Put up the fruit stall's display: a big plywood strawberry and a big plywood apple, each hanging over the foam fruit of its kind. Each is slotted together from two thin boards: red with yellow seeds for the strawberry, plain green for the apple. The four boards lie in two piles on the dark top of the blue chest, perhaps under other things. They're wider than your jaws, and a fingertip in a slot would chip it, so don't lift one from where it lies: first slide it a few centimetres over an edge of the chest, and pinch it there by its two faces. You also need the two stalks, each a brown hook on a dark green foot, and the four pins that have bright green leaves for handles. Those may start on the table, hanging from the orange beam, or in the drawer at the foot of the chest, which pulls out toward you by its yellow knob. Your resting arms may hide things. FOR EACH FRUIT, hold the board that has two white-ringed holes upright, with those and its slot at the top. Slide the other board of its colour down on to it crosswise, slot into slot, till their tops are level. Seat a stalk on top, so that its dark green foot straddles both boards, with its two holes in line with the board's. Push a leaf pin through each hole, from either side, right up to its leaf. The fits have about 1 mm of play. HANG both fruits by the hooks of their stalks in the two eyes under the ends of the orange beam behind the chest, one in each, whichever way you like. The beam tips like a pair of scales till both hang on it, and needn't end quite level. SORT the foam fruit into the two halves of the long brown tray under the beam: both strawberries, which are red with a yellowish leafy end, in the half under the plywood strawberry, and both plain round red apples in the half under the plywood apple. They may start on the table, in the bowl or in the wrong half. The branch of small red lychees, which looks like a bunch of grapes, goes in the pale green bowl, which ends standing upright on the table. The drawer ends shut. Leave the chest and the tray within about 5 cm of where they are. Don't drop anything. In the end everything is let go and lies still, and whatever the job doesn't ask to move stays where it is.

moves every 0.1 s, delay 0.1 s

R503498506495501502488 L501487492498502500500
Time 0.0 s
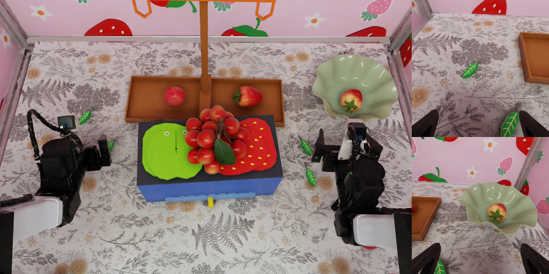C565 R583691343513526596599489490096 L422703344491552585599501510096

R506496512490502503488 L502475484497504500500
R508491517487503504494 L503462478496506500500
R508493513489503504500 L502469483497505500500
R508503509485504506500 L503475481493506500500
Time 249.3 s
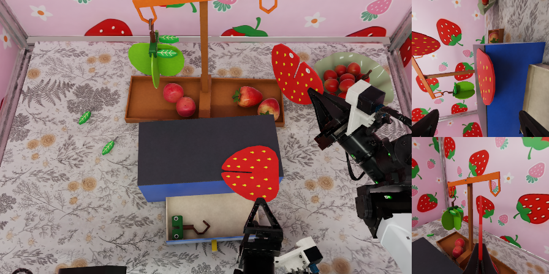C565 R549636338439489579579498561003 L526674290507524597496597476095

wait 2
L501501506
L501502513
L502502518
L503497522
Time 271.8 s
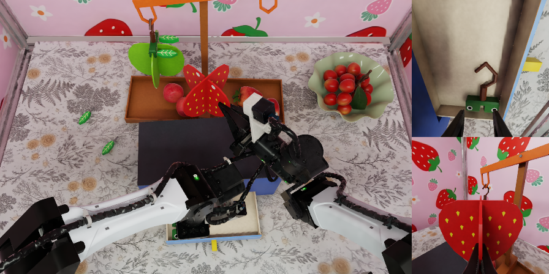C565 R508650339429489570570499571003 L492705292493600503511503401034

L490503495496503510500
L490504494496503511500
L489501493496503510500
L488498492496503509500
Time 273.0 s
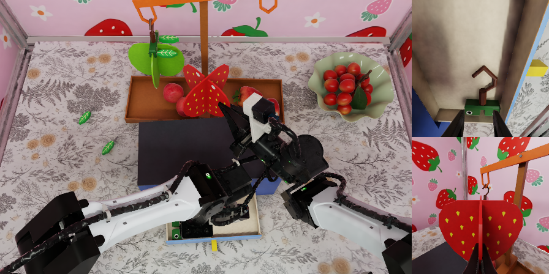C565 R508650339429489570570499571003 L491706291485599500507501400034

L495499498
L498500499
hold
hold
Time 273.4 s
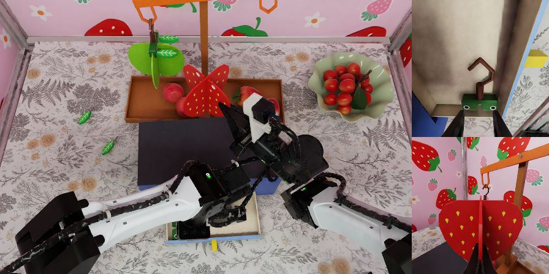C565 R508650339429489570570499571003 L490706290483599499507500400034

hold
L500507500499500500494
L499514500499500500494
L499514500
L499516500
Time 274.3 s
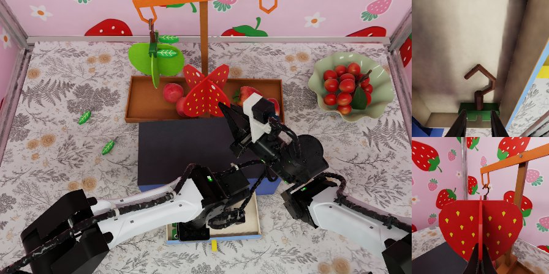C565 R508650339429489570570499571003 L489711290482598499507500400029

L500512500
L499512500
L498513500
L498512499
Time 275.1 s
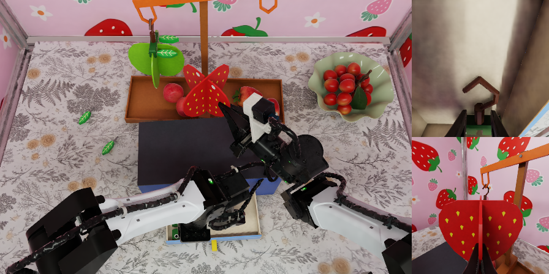C565 R508650339429489570570499571003 L490714290483598499507500400029

L498504499
L499503499
hold
hold
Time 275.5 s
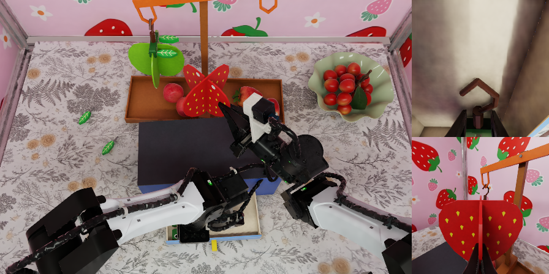C565 R508650339429489570570499571003 L489715290483598499507500400029

hold
hold
L500500500499500500472
L500500500499500500472
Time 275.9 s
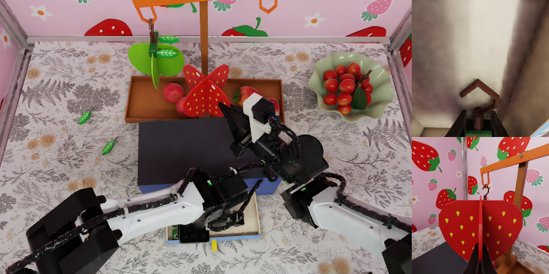C565 R508650339429489570570499571003 L489716290483598499507500400012

L500500499499500500489
L500500499499500500491
L500499499499500500491
L500499499499500500491
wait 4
L499487500
L499474500
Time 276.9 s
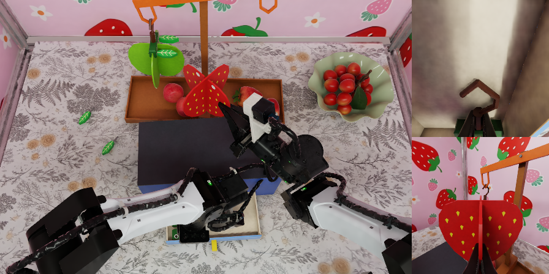C565 R508650339429489570570499571003 L489715290482598498506499400010

L497462502
L497454504503499497491
L488441503507497490491
L481430502510495483491
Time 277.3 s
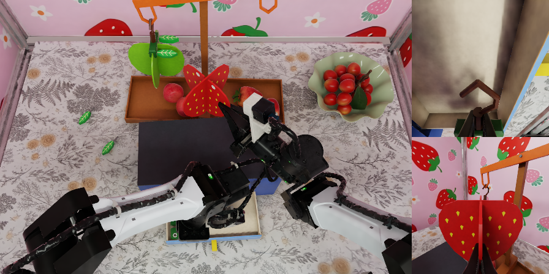C565 R508650339429489570570499571003 L489708290482598496507498400010

L478424503513493478491
L476427503513492478491
L486435509512492479491
L495440515512492479491
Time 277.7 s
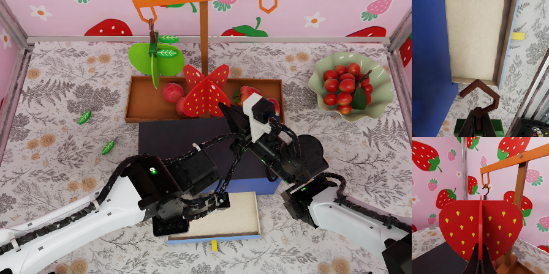C565 R508650339429489570570499571003 L482685291504600507515507401010

L504440522512492479491
L512433528514492476491
L515428531516492474491
L514427530516493473491
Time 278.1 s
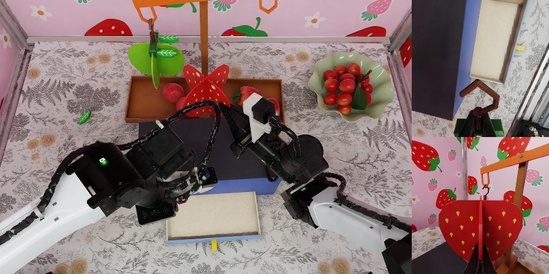C565 R508650339429489570570499571003 L482667298523596518526512404010

L514426530517492473491
L515424531517492472491
L517421532518492471491
L517418533519491470491
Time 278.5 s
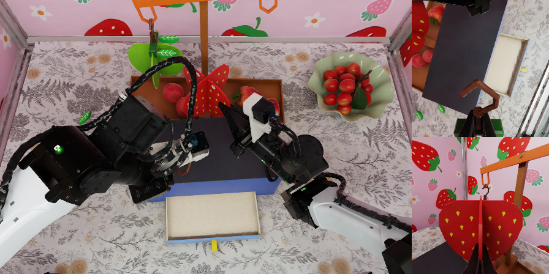C565 R508650339429489570570499571003 L484650306540587530536515408010

L518420534519491469491
L519422535520491469491
L520431538520491468491
L521436540520491468491
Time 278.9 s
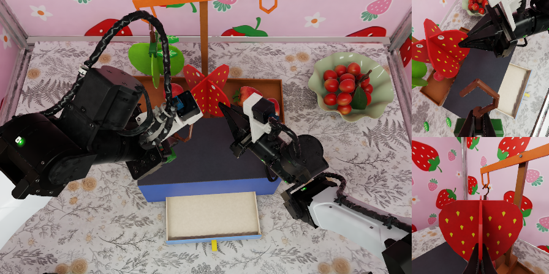C565 R508650339429489570570499571003 L488635315554573543548515413010

L522443543521490467491
L522449545521490467491
L522454546522490466491
L521450547524490465491
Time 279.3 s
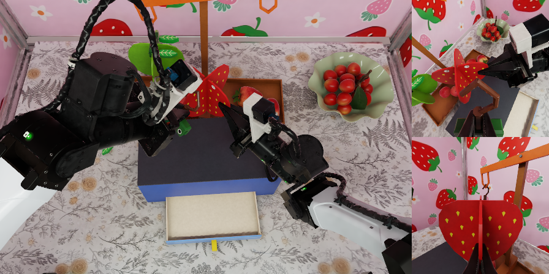C565 R508650339429489570570499571003 L493632327562557554559511420010

L519448544525491465491
L517445540525492467491
L515445535523493470491
L511449525520495476491
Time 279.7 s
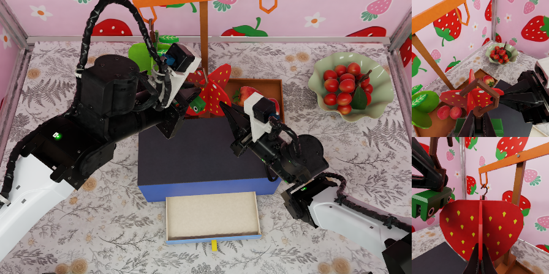C565 R509650340430489571572499570003 L497631337567540563566507425010

R496499497 L509458520518496480491
R496499497 L505465515516496483491
R498499499 L503469514514496484491
L502470513514496485491
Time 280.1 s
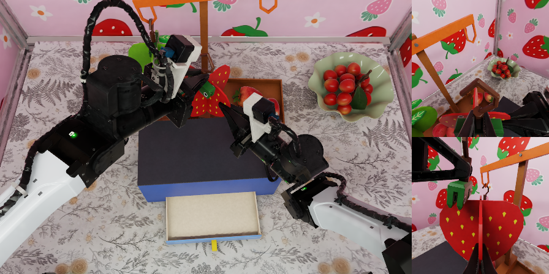C565 R508651340429490569570499572003 L500629342569526567569504428010

L500472512513495486491
L500474511512495487491
L499476511511495487491
R501498501 L499477510510496489491
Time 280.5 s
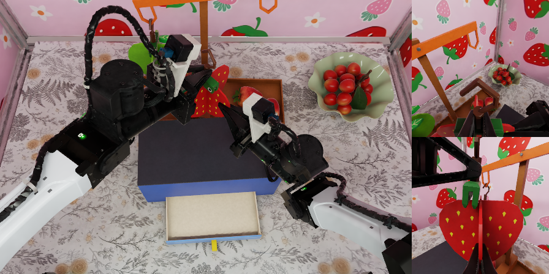C565 R508651340429490569570499572003 L501629345570519569570503429010

R500498501 L498477508510496490491
R500498500 L497477506509496491491
R499498499 L497477505509496492491
R499498499 L496477505508496493491
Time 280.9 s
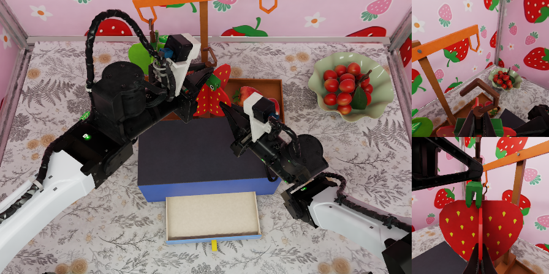C565 R509651340430490571571500570003 L502629345570517570570502429010

R499498499 L496477505508496493491
R499499499 L497478504508497493491
R499500499 L497479503507498494491
L499482501506499495491
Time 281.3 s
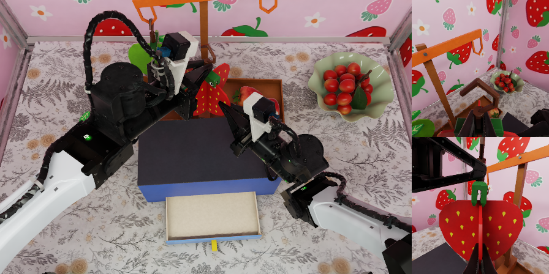C565 R508649339429488569570499572003 L501628346568513572572502431010

R501504501 L499484500505500496491
R501505501498502499498 L500487499504500497491
R501506501498501499498 L500491499503500498491
R501506501498502499498 L500495498
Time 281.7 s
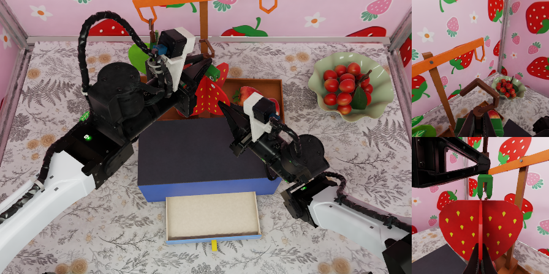C565 R508649339428487569569499572003 L501625347568508573573502432010

R502505502498502499498 L500497498
R502505502498502499498 L500499498
R501505501 L500500498
R501505501 L500499498
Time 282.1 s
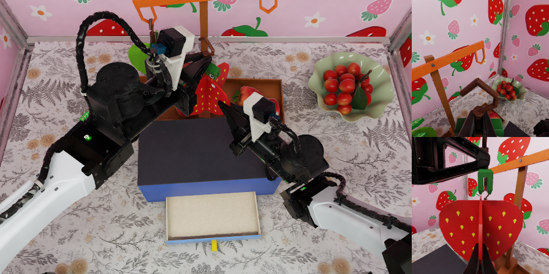C565 R508649340429488570570499571003 L501624347568507573573502432010

R500504500 L500499498
R500503500 L500499498
R500502499
hold
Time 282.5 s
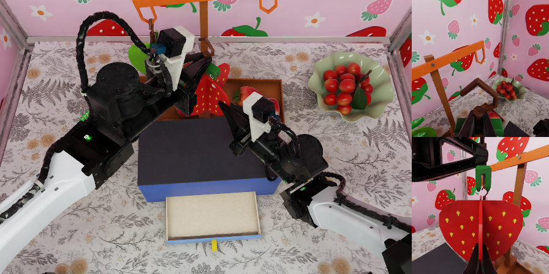C565 R508650340430489570571499571003 L501624347568507573573502432010

hold
hold
hold
L499502499499501501491
L500506499498502501491
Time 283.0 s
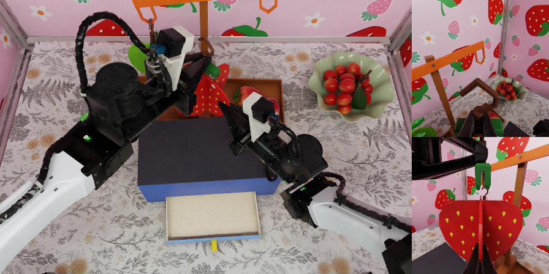C565 R508650340430489570571499571003 L501624347568507573573502432010

L501510499498503501491
L502512498497503501491
L502509499498503501491
L501504499
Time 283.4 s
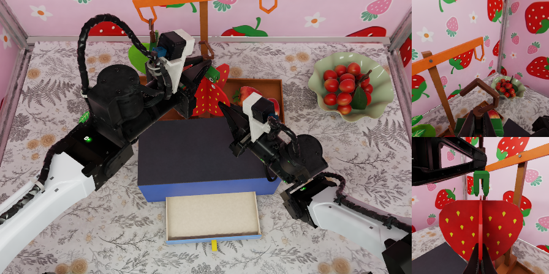C565 R508650340430489570571499571003 L501626347568509572572502431010

L501502500
L501502500
hold
hold
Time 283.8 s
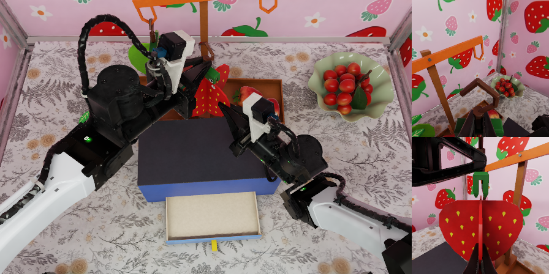C565 R508650340430490570571499571003 L501626346569509572572502431010

hold
hold
hold
hold
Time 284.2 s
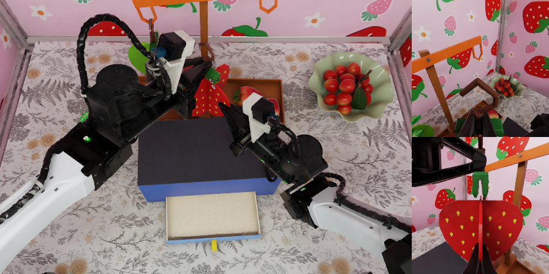C565 R508650340430489570571499571003 L501626346570509571571501430010

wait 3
L500504501
L500507502
L500507502499501500491
L500507502
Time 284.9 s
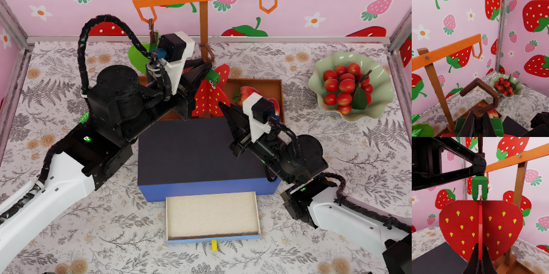C565 R508650340430489570571499571003 L501628346570510571571501430010

L500506502
L501508501
L501508501
L501510501
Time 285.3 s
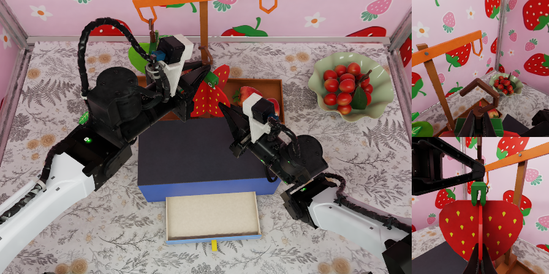C565 R508651340430490570571499571003 L501629346570510570571501429010

L501509501
R501498501 L501510501
R501498502 L501510501
R502498502 L501510501
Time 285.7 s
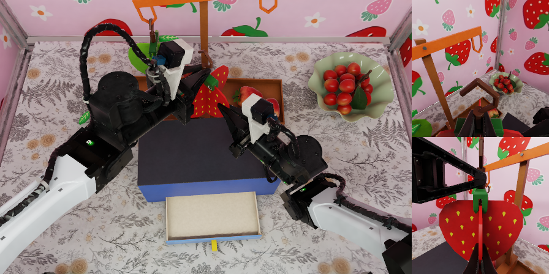C565 R508651339429490570570499571003 L501632346571510570570501429010

R502498502 L501507501
R501498502 L501504501
R500498501 L501503501
R500498501 L501503501
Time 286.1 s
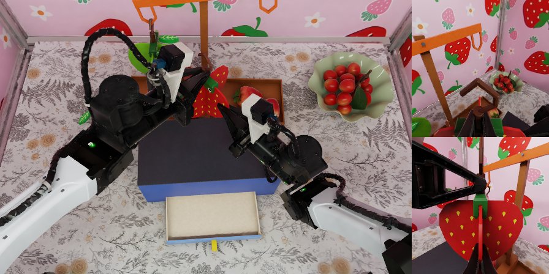C565 R508651339429490570570499571003 L500633346571510570570501429010

R501498501 L501503501
R501498501 L501503502
R501498501 L501502501
L501502501
R500498501 L501502501
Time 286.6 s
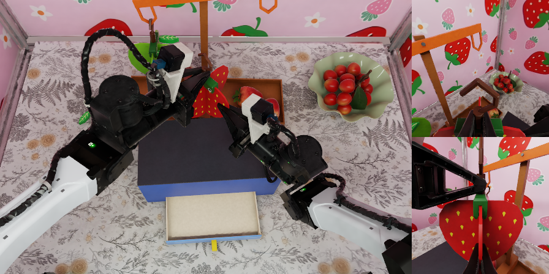C565 R508651339429490570570499571003 L500633346571509570570501429010

L501502501
L501502501
L501502501
L501502501
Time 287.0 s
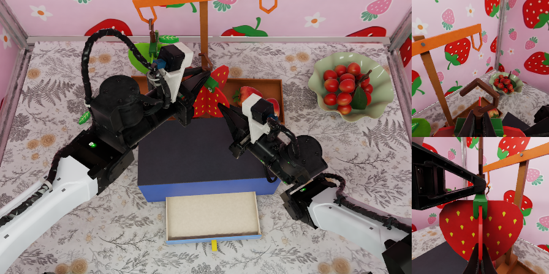C565 R508651339429490570570499571003 L501634346571509570570501429010

hold
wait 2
L500501500500500500514
L500500500500500500511
L500500500500500500509
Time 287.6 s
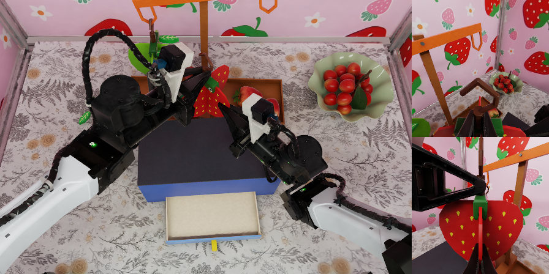C565 R508650340430489570571499571003 L501634347571509570570501429021

hold
L490497490
L480494479
L470492470
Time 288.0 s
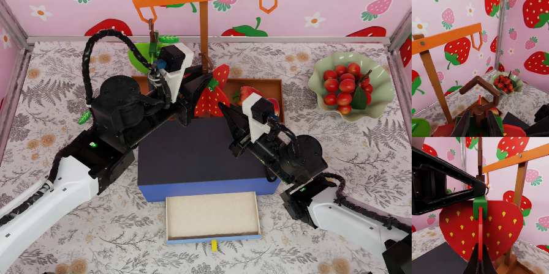C565 R508650340430490570571499571003 L499634345571509570570501429021

L465488465499500501500
L463489467496499503523
L462498469492498506523
R500502500 L466509474490498508513
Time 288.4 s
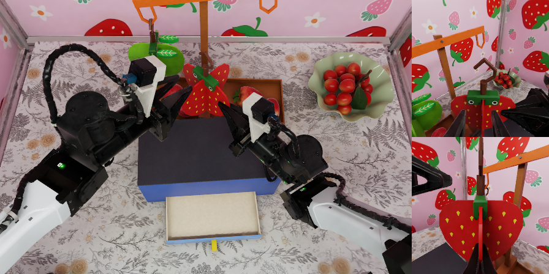C565 R508650340430489570571499571003 L487630336569510572572500431043

R500502500 L466521476486497510500
R499502499 L465528477485497512500
R499502499 L462530476484496513500
L462534479485497513500
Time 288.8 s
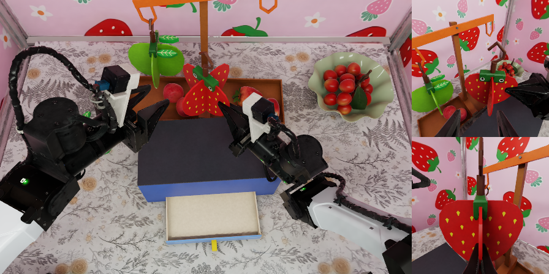C565 R508650340430489570571499571003 L478633332564522573575498434043

L465539482486498512500
L467543486487499511500
L479535488490501508500
L484532492493501507500
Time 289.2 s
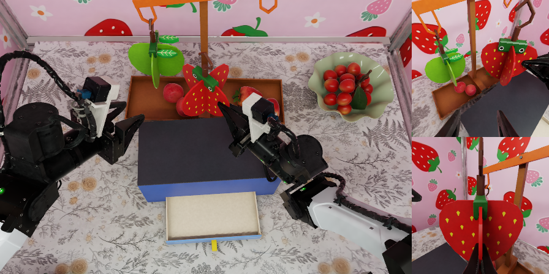C565 R508650339429489570570499571003 L464645330556539573580497440043

L486531496495502505500
L483537500495501505500
L486527501497501504500
L489526503499502504500
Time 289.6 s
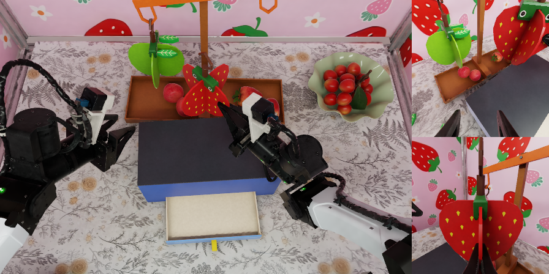C565 R508650339429489570570499571003 L459655330553547571581496442043

L489526506500502504500
L485533508499502504500
L489524506500502503500
L490523507500502503500
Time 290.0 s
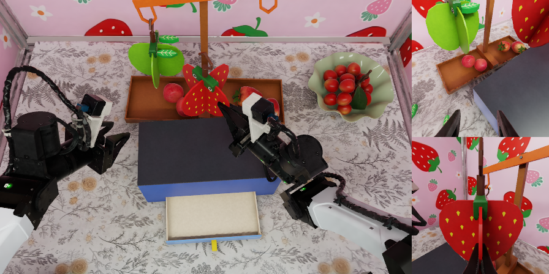C565 R508650339429489570570499571003 L453668332550553568582496443043

L489523508501502504500
L485531510500502504500
L489525507500502504500
L490524507500502503500
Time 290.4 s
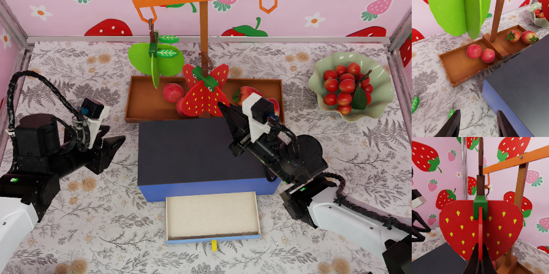C565 R508650339429489570570499571003 L449676334548556568583496444043

L489523508501502503500
L484531510500501504500
L488525506500502504500
L489524507500502504500
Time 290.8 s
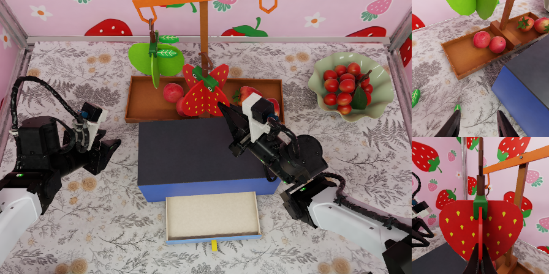C565 R508650339429489570570499571003 L444687337545560566584497446043

L489524509501502504500
L486531510500502504500
L489527506499502503500
L491520506500502503500
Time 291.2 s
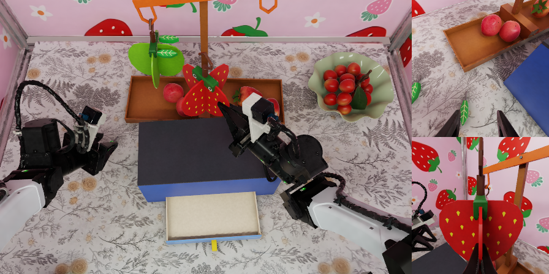C565 R508650339429489570570499571003 L439698340541565564585498447043

L493514506502502502500
L493514506501502502500
L494514504
L496512502
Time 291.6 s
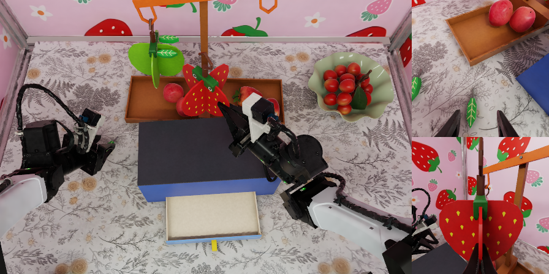C565 R508650339429489570570499571003 L436703342540565565585500448043

L497509502500503501500
L498508501
L499507501499502501500
L499506501
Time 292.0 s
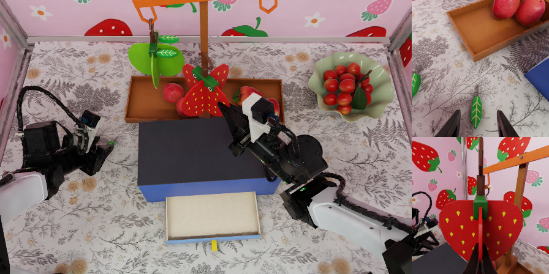C565 R508650339429489570570499571003 L434706342539566564585500448043

L498506502
L498504502
L499502501
hold
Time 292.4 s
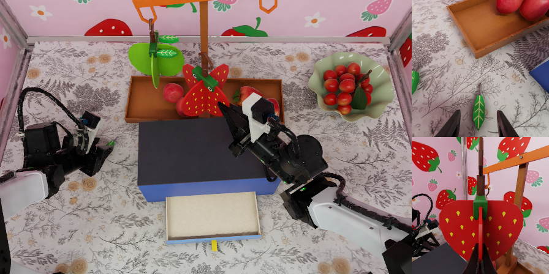C565 R508650339429489570570499571003 L433709343539567564585500448043

L502499500
L502499500
hold
hold
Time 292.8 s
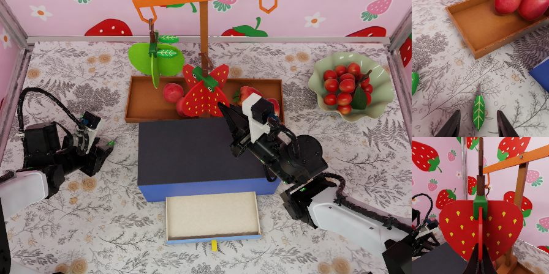C565 R508650339429489570570499571003 L434708343539566564585501447044

hold
hold
hold
L499506501499501500500
L499510501499502501500
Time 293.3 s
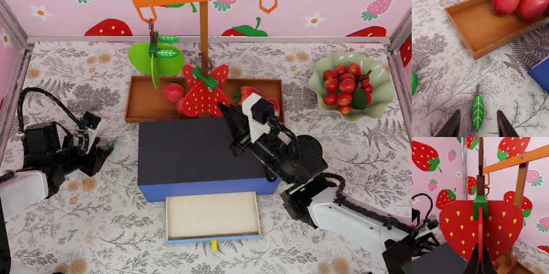C565 R508650339429489570570499571003 L434709343540566563584501446044

L499513501500503501500
L500508502
L500504503
L500504503
